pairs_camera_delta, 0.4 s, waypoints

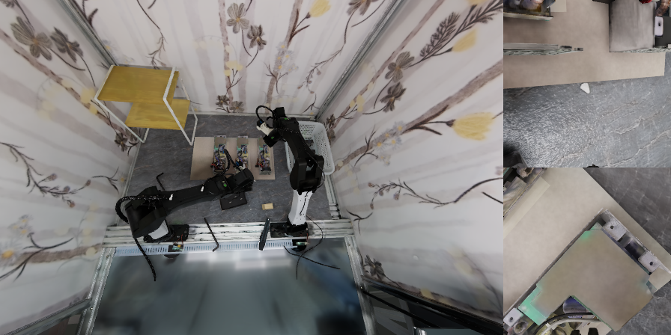R 91 -148 893, -28 16 94, 69 -65 32, 5. L -14 88 806, 41 4 91, 90 -18 -40, 0. Camera 856, 8 -38 -92

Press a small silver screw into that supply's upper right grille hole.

R: position x=-7 y=-9 z=+29 rotation rx=+2.3 ry=-9.2 rz=-12.5 grip=-5 | L: position x=+88 y=-8 z=+23 rotation rx=-0.1 ry=-0.2 rz=+0.0
